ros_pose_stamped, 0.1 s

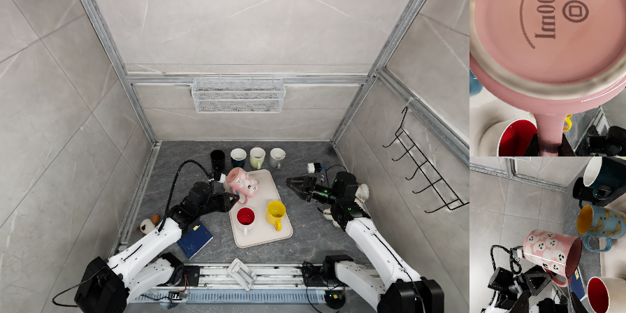R 277 -151 258, 49 86 -16, 11 -24 -96, 33. L 242 63 198, 45 -79 -43, -36 -60 72, 16. Camera -116 68 891, 64 0 -77, 0 -100 0
right_pose: {position: {x: 0.2767, y: -0.1512, z: 0.2582}, orientation: {x: -0.752, y: 0.113, z: -0.232, w: 0.606}}
right_gripper: {position: 0.0334}
left_pose: {position: {x: 0.2416, y: 0.0630, z: 0.1980}, orientation: {x: 0.842, y: -0.058, z: 0.297, w: 0.446}}
left_gripper: {position: 0.0156}

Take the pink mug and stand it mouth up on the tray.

right_pose: {position: {x: 0.2743, y: -0.1467, z: 0.2907}, orientation: {x: -0.687, y: 0.080, z: -0.260, w: 0.674}}
right_gripper: {position: 0.0336}
left_pose: {position: {x: 0.2398, y: 0.0386, z: 0.2473}, orientation: {x: 0.783, y: -0.007, z: 0.325, w: 0.530}}
left_gripper: {position: 0.0000}
